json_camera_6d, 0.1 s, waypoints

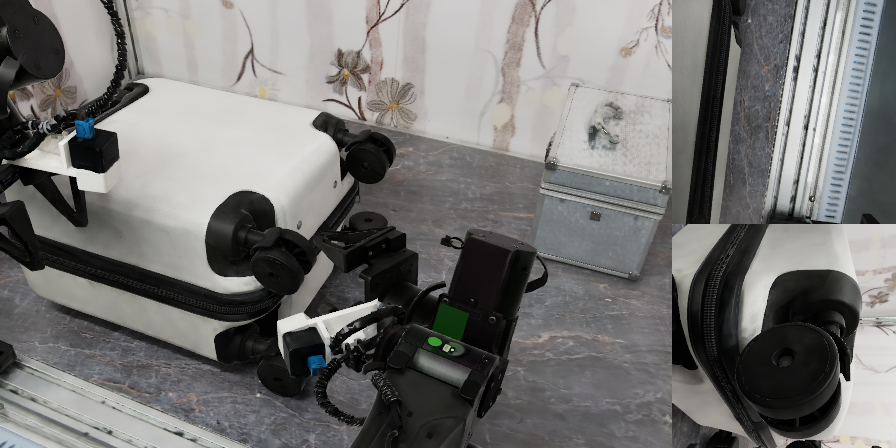R -7 53 672, -69 -31 65, -3 -89 -45, 82. L -271 11 641, 32 82 48, -24 56 -79, 70. Camera 642, 0 -79 -62
{"right": {"position": [-0.007, 0.053, 0.672], "rotation": [-0.725, 0.331, -0.604, -0.028, -0.890, -0.455], "gripper": 0.082}, "left": {"position": [-0.271, 0.011, 0.641], "rotation": [0.916, -0.138, -0.377, -0.243, 0.558, -0.794], "gripper": 0.070}}

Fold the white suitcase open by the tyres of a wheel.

{"right": {"position": [-0.008, 0.050, 0.667], "rotation": [-0.711, 0.403, -0.576, -0.060, -0.851, -0.521], "gripper": 0.083}, "left": {"position": [-0.275, 0.047, 0.646], "rotation": [0.902, -0.024, -0.431, -0.344, 0.563, -0.752], "gripper": 0.070}}
